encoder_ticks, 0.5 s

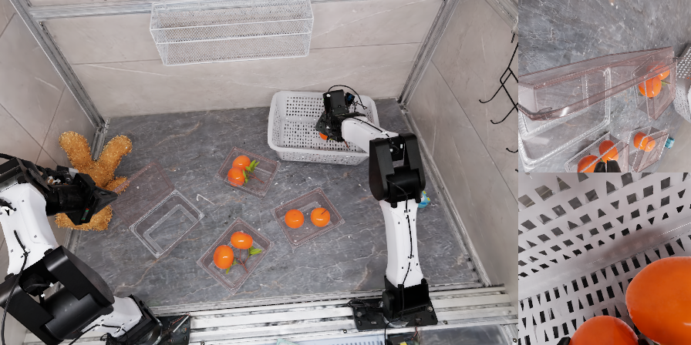R joints 8 135 102 -18 12 38, 595 -258 51, 64 -13 -76, -48 -84 -26, 40. L joints 37 83 73 -74 42 -9, 284 370 215, 46 -49 -74, 51 -54 67, 0. Camera -126 24 889, 55 -2 -83, -7 -100 -2
2143,3578,3207,1842,2189,2481,40,2463,2991,2884,1211,2528,1940,0

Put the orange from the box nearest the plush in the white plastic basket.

2142,3583,3203,1846,2194,2488,35,2463,2991,2884,1211,2528,1940,0
